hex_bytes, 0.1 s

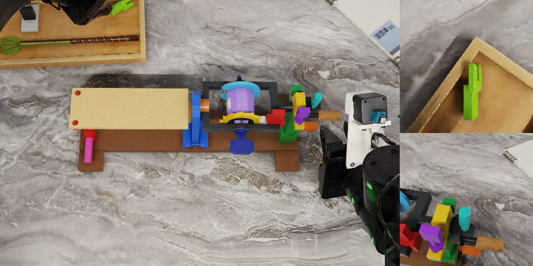R 207 664 262, -15 49 86, 99 1 17, 30. L -157 780 554, 40 85 34, 62 2 -78, 30. Camera 834, 2 93 36, 100 -3 0

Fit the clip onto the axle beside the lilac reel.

800800800800800800AB880D7FD7FA8028107FFAC0
